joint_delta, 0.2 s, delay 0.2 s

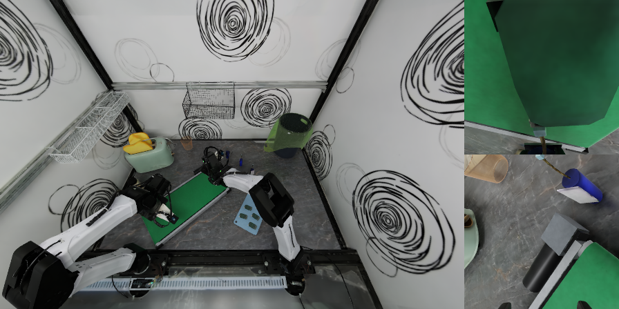R joints 42 119 84 -4 7 63, 429 69 112, 64 44 -63, -13 -75 -65, 45. L joints -21 69 43 -58 -17 98, 207 280 91, 21 24 -95, -87 48 -7, 19. Camera -55 -71 801, 64 0 -77, 0 -100 0

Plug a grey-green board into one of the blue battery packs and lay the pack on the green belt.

R548621675393756451501 L494501494474475507481
